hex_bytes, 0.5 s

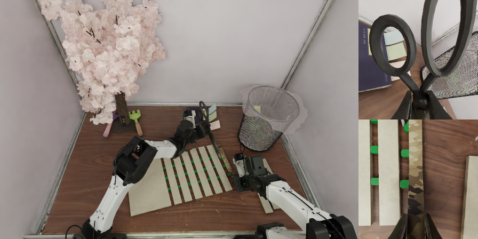R 281 848 389, -11 89 44, 97 0 25, 21. L 155 781 647, 72 20 67, 53 -78 -34, 23. Camera 888, 2 75 66, 100 -2 0

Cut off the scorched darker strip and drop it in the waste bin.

80580C7FE7DC7F780AFFF6D38B87758027FB80DFFF
